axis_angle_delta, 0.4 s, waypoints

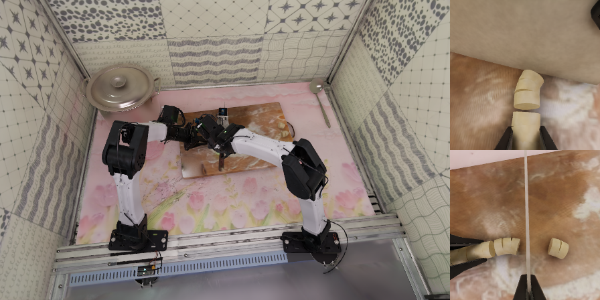R 366 15 107, 64 -4 -77, -4 -100 2, 3. L 402 88 36, 16 -83 -54, -98 -20 1, 23. Camera -185 20 944, 51 -1 -86, 1 -100 2

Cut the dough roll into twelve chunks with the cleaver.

right position: 0.0 0.9 0.0; rotation: -0.27 0.23 0.94 1.0; gripper: 0.0
left position: 0.0 0.0 0.0; rotation: 0.20 0.71 0.68 0.1; gripper: 2.2
